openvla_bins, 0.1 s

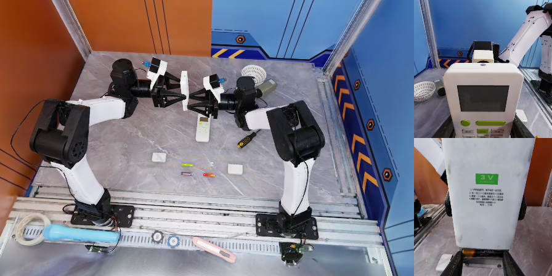R -52 -125 823, -100 -1 -1, 1 -86 51, 42. L -79 -154 779, 100 4 0, -4 84 -54, 54. Camera 842, 1 -50 -86

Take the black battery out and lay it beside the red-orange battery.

128 128 128 128 127 127 109 128 128 128 128 128 128 35
